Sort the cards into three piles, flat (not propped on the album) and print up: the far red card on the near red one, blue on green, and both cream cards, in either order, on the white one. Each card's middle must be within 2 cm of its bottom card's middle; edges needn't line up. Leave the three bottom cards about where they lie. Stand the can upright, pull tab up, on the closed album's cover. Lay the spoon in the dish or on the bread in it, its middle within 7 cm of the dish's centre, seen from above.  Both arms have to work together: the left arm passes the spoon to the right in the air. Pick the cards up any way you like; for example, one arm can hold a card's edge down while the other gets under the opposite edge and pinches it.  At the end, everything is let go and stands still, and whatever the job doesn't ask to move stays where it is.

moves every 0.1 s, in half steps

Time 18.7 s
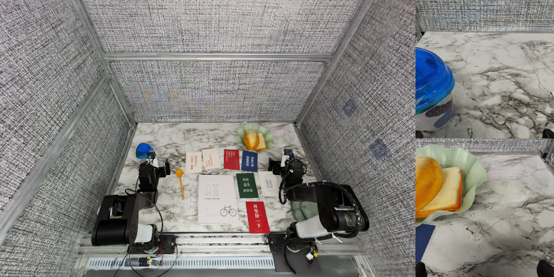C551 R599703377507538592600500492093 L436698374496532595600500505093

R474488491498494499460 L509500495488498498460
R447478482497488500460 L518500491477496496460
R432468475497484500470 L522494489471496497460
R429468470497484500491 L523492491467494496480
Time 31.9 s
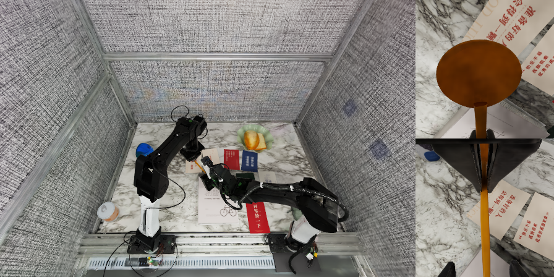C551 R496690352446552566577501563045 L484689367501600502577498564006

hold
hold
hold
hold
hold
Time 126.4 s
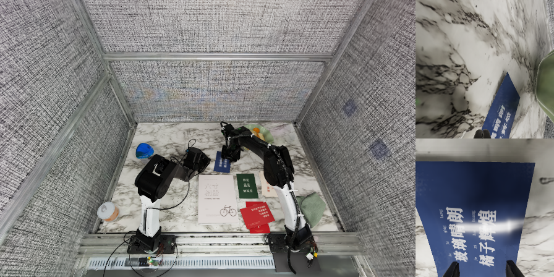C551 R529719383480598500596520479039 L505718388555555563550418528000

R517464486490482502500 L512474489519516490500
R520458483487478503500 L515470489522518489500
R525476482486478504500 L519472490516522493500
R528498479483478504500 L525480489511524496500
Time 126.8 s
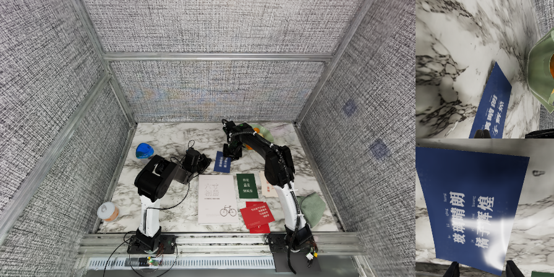C551 R531714382480598496597519487039 L507717386561549562550415518000

R524514478483482504500 L523494488500524503500
R518520481486484504500 L520504488492522506500
R514520483488486505500 L519512490487518510500
R514520483488486505500 L516520490484516510500
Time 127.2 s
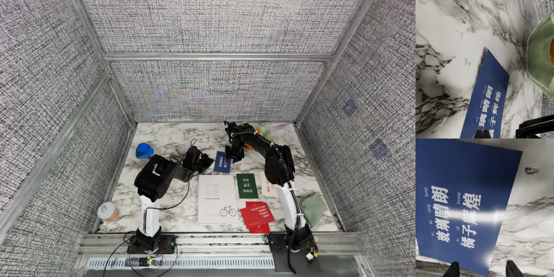C551 R533717380480598490598519493039 L510716385566551556553416514000

R512524486489490504500 L510528488483512512500
R507524488492492504500 L506534489482508509500
R505522488493496505500 L503532490482506509500
R501520493496496505500 L504530493486504507500
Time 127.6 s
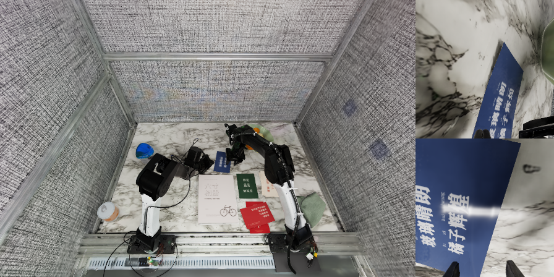C551 R535721379481597486598518495039 L510721384565558550557420518000

R498516499498498506500 L504524495488504505500
R497514503499498507500 L505522497488502505500
R497516503499498507500 L505520497488502505500
R499518502499498507500 L504518498491502505500
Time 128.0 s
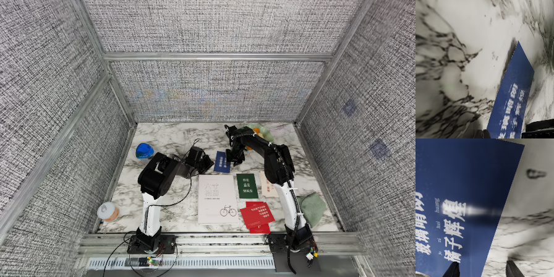C551 R535723379481597487598519496039 L510723384564561547559422521000

R496516499 L503520497489502507500
R494516498 L499526494488502505500
R494516495 L499526492488502505500
R495516496 L498526490488500505500
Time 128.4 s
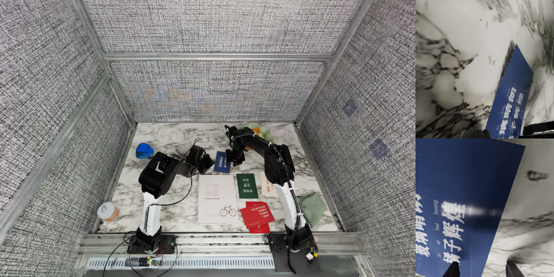C551 R535723379480597487598520496039 L511723385564561547559422521000

R497516495 L495526488489500507500
R498516496 L495524488489500507500
R497516497 L495524488489500507500
R497516497 L495524488488500505500
R495516496 L495524488489500507500
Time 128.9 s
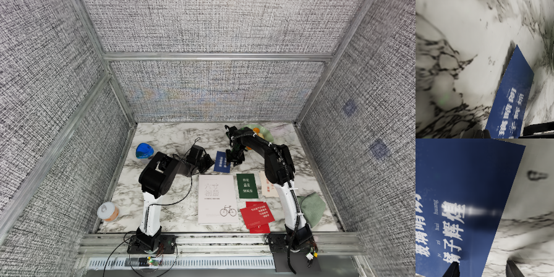C551 R535723379480597487598520496039 L511723385564562546560423521000

R495516496 L495524488491500505500
R498516496 L493524486491500505500
R498516496 L494522485492500504500
R498516496 L496522486492500504500
R495516496 L495520488493500502500
R498516496 L495520488493500502500
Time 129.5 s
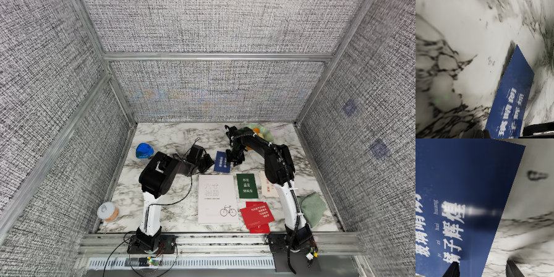C551 R535723379480597487598520496039 L511723385564562546560423521000

R495516496 L495520488493500502500
R497516497 L495520488493500505500
R497516497 L495520488493500505500
R498516496 L493520489493500505500
R497516495 L493520489493498505500
R497516495 L493520489493498505500
R497516495 L493520489493498505500
R497516497 L492520491493498505500
R483512499499500504500 L492518491495498503500
R467508499502500507500 L492516491496498502500
R459506502504502508500 L495518491
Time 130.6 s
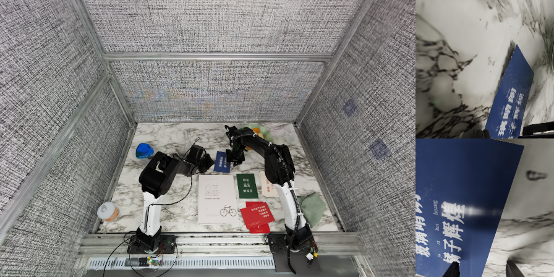C551 R535723379480597487598520495039 L511723385564562545559422521000

R452506504505500509500 L496518489
R451504503505500512500 L499518489
R458502504504500511500 L502518488
R468502504501502511500 L499518489
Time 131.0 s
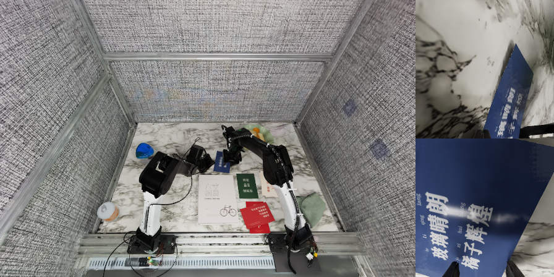C551 R530723379479597491598521495039 L512723385565561545559422521000

R465500505503500513500 L499516489
R465498505503498513500 L499518489
R466496503501498514500 L499516489
R466492503501496514500 L499516489
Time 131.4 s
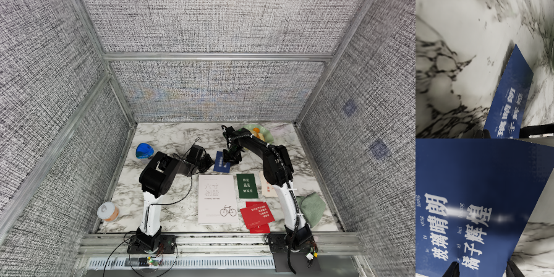C551 R530723379479597491598521494039 L512723385565561545559422521000

R466488503500496516500 L499516489
R466478503497496519500 L499516489
R466468503496496523500 L499516489
R463452503493494530500 L499516489
R463438503492492538500 L499516489
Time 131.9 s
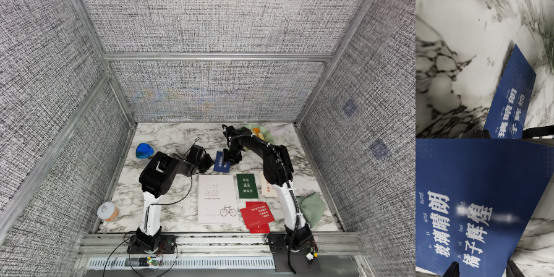C551 R530721379476596489597523493039 L512723385565561545559422521000

R458426504493492543500 L499518489
R453426503493492543500 L499518489
R456436500495494537500 L499516489
R453442500496496536500 L499516489
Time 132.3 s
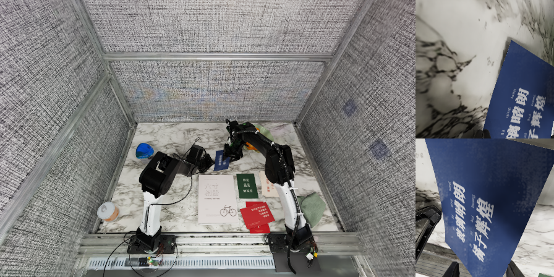C551 R527714381464592486593535493039 L512723385565561545559422521000

R456452497494498532500 L499518489
R463454501497500526500 L499518489
R472458503499500520500 L499518489
R476468501496504515500 L499516489
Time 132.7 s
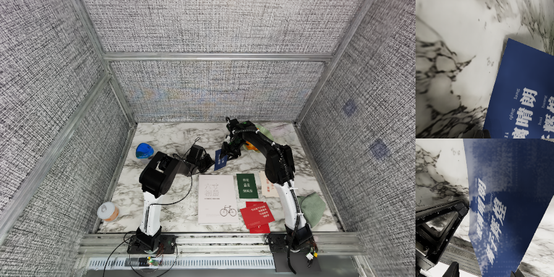C551 R523710381456589486590544493039 L512723385565561546559422521000

R476472501497508510500 L499516489495498503500
R477472502498508509500 L499516489495498503500
R476480501498510506500 L499518489495498503500
R475484502500510503500 L499518489495498503500
